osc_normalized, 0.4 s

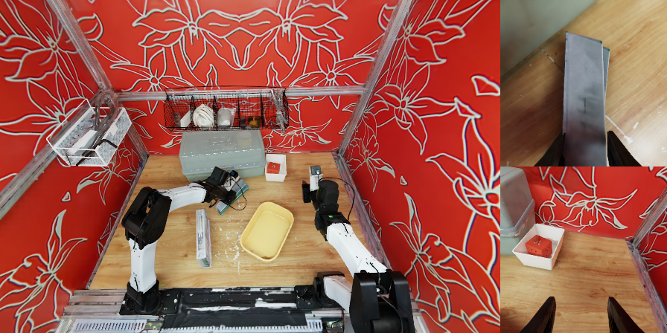R 367 -307 196, 94 -4 -35, 1 -99 13, 49. L 423 36 39, 44 -32 -84, -59 -80 0, 37. Camera -134 -63 859, 67 0 -74, -3 -100 -3

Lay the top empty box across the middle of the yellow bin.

[0.000, 0.000, 0.000, 0.000, 0.000, 0.000, -0.07, -0.113, -0.102, 0.263, 0.005, -0.012, -0.447, 0.30]
